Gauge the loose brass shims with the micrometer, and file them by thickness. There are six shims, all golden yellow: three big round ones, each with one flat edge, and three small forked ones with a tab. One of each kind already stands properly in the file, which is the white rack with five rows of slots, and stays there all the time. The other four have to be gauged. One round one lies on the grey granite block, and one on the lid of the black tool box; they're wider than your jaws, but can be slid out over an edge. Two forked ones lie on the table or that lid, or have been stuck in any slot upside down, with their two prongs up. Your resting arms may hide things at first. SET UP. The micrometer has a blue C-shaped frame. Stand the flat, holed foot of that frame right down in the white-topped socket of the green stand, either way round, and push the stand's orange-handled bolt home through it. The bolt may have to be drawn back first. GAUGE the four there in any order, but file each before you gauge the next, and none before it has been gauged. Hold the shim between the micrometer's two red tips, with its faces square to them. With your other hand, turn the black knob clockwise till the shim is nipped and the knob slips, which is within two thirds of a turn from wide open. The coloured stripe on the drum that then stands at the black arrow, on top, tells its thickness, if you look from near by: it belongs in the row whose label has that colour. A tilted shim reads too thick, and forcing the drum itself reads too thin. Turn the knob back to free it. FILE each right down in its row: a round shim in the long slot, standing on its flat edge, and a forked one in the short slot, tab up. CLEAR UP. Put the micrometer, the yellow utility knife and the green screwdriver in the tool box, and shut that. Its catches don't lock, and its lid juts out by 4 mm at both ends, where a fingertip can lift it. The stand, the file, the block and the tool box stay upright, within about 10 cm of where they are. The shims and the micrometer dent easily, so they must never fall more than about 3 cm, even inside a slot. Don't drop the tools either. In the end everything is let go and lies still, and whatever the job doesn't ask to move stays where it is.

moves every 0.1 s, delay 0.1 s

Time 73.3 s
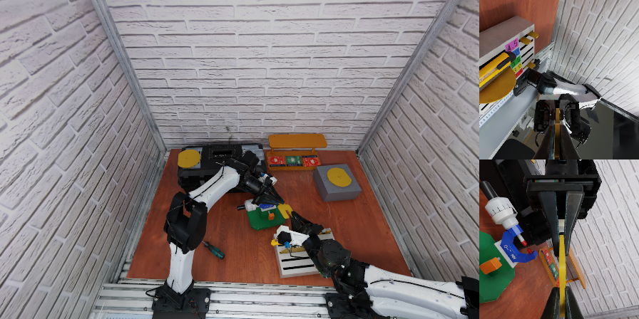C549 R544668329463508592539411523004 L536666339586530459541412523004

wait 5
R500499501500500499532
R500499501500500499532
R500499501500500500522
hold
hold
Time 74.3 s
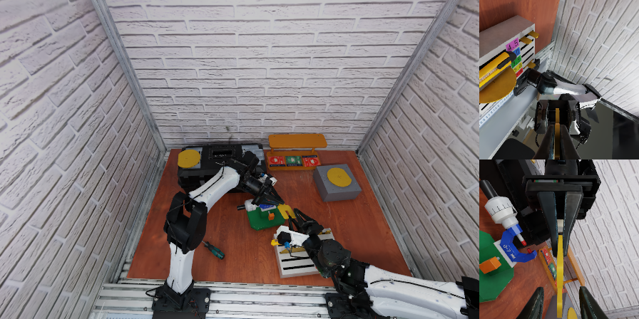C549 R544667329463508592538411523034 L536666339586530458541412523004

hold
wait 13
R505500487
R510499474
R519507475495503495500
R529523485490508488500
